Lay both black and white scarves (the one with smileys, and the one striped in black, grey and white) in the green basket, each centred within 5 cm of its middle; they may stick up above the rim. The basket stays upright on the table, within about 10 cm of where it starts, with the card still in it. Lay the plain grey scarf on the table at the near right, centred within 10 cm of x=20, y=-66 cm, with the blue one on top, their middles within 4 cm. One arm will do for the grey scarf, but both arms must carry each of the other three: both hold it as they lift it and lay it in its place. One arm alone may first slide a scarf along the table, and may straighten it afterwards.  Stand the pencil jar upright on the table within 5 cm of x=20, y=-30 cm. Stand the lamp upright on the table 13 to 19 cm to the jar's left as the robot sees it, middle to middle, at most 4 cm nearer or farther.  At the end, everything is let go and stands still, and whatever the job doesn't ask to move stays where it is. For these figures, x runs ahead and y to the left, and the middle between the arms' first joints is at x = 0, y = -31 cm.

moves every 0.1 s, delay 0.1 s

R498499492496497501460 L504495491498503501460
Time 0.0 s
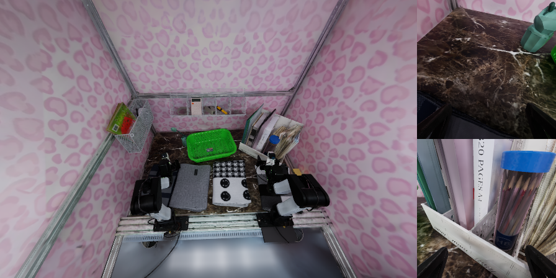C550 R596695374509515598599495491093 L424711372484553583596488527092

R495498485493495501460 L508490483497506503460
R492496475489492502472 L513482472495510505472
R490503469484490502492 L516476467494513506492
R490515469480489502495 L517481468493513506500
R486527468475488502500 L522490465490514506500
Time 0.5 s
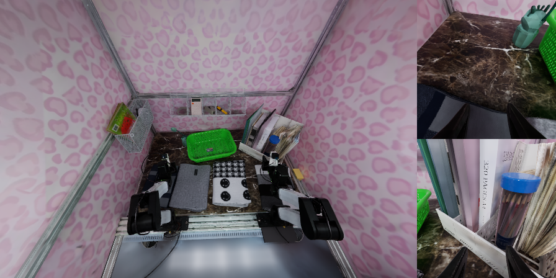C550 R594686368503516599600496497046 L427704365488554584598492520046

R483532468473487502500 L528499463487515506500
R481525470475487502500 L530501463487515505500
R479517475480488501500 L534502468489515504500
R477515478482488500500 L538503473490514504500
R475514479484488499500 L542503477491514504500
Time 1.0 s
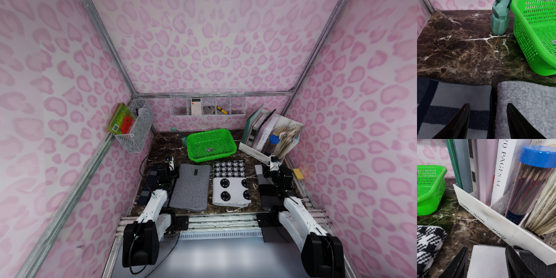C550 R590691357491537593599497511045 L439700354500561579600498502046

R480510485488490499500 L529500484494510503500
R481505487490491498500 L525496489497507503500
R480502489492492498500 L527493493499506502500
R476499489493491497500 L537490494500508502500
R483497492496494498500 L527487498501505501500
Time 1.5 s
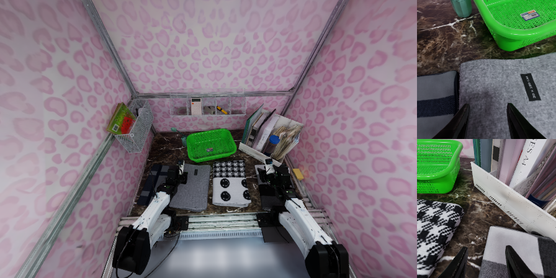C550 R581696351480551584597498524045 L455704346513569571598501482046

R486497492495495497500 L525487499502503501500
R486498492495495497500 L527489498501503500500
R481497491495493497500 L536491495500506500500
R487496493496495498500 L527490499501504500500
R487497493496496498500 L527489500501503500500
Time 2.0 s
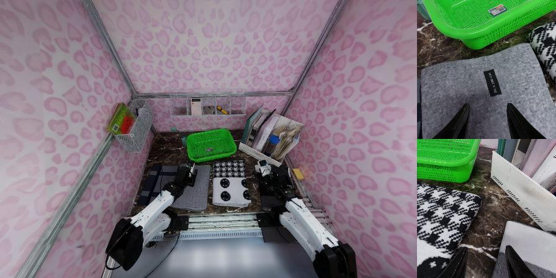C550 R573698346473557577594497535045 L470704343522571567595501467046

R485497492495496498500 L530489499501504500500
R480497491494494498500 L539488498501506500500
R486496494495496498500 L529488500501504499500
R488497494495497498500 L529488500501503499500
R486498492495497498500 L532489499501504499500
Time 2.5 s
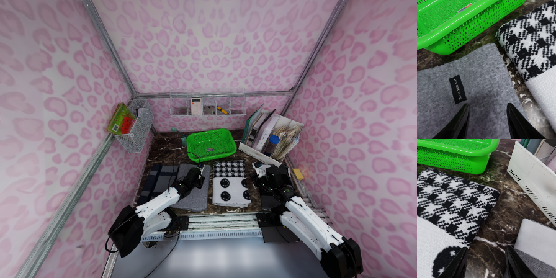C550 R567699342468564570590497544045 L483704340529574562590502456046

R481498491494495498500 L540490497500507500500
R486497494495497499500 L531490499501505499500
R487497495495498499500 L530489500501504499500
R488497494496498499500 L530489500501504498500
R485497493496497499500 L533489500501505498500
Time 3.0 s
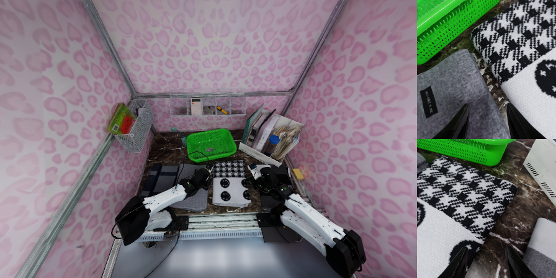C550 R560700338465570563586497552045 L496704337534576556584502446046

R488496495496497499500 L530489500501504498500
R491495498497499500500 L523489501501503498500
R493494499498500500500 L520489502502502498500
R493494499499499500500 L517489503502501498500
R493494499 L516490502501501498500
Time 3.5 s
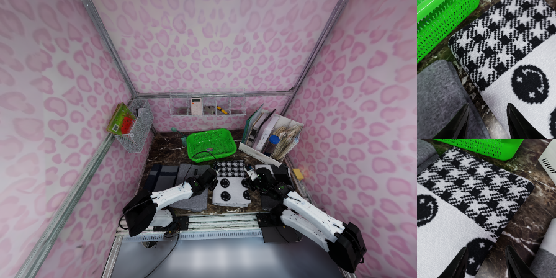C550 R556701336463573557583498556045 L505704335537577552580502440046

R494494500499500500500 L515490503
R494493500 L514490503501501497500
R495493501499500501500 L514491503
R495493500 L514491503501501498500
R496493501 L514490503501501497500
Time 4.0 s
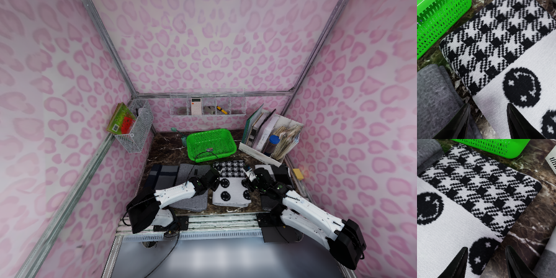C550 R554702334462575555581498558045 L508704334538578550578501438046

R496493501 L511489503502500497500
R497493502 L508490503502500497500
R497493502 L507490503502500497500
R498492502 L506490504501499497500
R498492502 L506490504502499497500
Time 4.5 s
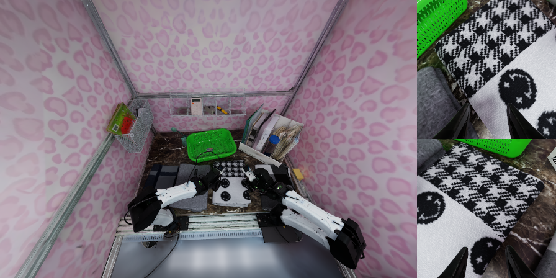C550 R553702334462575554581499558045 L510704334539578550577501437046

R499493502 L506490504
R499497501 L504493503
L502496502
L500498502
hold
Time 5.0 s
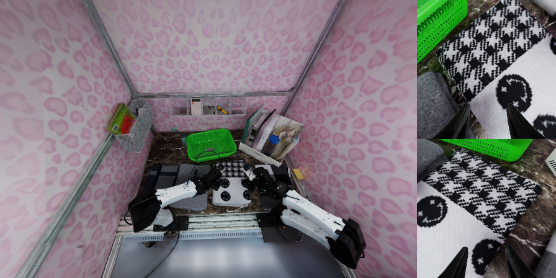C550 R553700335462574555582499558045 L512702335541576550578500437046

hold
R500507503499498499500 L499506502500498500500
R500514505499497499500 L499514502
R500519506500496500500 L499520502500497501500
R499519505501496501500 L497525500499497502500
R499519501501496501500 L495525498499498502500
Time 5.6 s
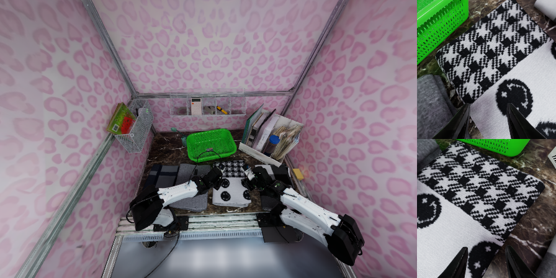C550 R553704336463576553582499558045 L513704336541575552579500438046

R497514501502496501500 L494520498
R498512501502497502500 L495518498
R499513500501497501500 L495517498
R500514499 L495519498
R500515499 L493520497
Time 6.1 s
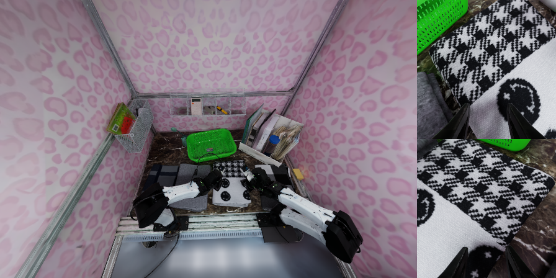C550 R553708336462576553581499559045 L513708336541575553579499439046

R500514498 L493519497499499503500
R500511498 L493515497
R500508498 L493513497
R500507498 L493511496
R501508497 L493512496499500503500
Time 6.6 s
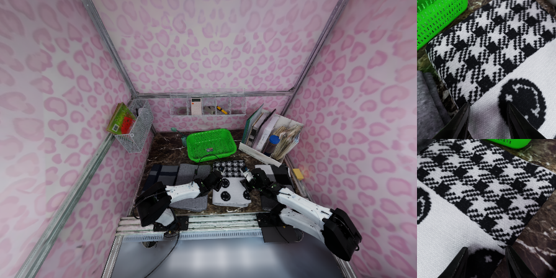C550 R552710337462576553580499559045 L513710337541574553580499440046

R501508497 L492512495498500503500
R502508496 L492512495498500503500
R502507497 L493511496498500503500
R502506497 L495508497
R502505496 L495508497498500503500
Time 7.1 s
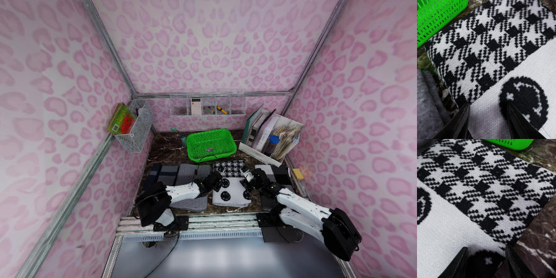C550 R552711337460574553580499561045 L513711336541574553580500440046

R502505496 L495508497498500503500
R503505496 L495507497498500503500
R503505496 L495507497498500503500
R503505496 L495507497498500503500
R502505496 L495507497498500503500
R502505496 L495506497498500503500
R502505496 L496506497498500503500
R502505496 L496506497
R502505496 L496506497
R502504497 L496505497
R503504497 L496505497
R503504497 L496505497
R502503498 L496505498
R502504498 L496505497
R502503498 L496505497
